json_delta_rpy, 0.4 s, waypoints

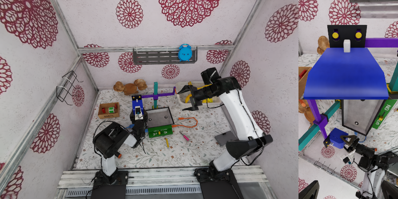R 306 -119 349, 20 69 -69, -88 -19 -44, 90. L 389 144 160, 99 12 0, 12 -99 -1, 72. Camera -121 67 881, 64 -1 -77, -3 -100 -2

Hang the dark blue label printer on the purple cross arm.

{"right": {"position": {"x": -0.1, "y": 0.0, "z": -0.2}, "rotation": {"roll": 0.0, "pitch": -0.1, "yaw": 0.0}, "grip": 1.00}, "left": {"position": {"x": -5.0, "y": 1.6, "z": 4.6}, "rotation": {"roll": 0.0, "pitch": -0.5, "yaw": -1.1}, "grip": 0.33}}
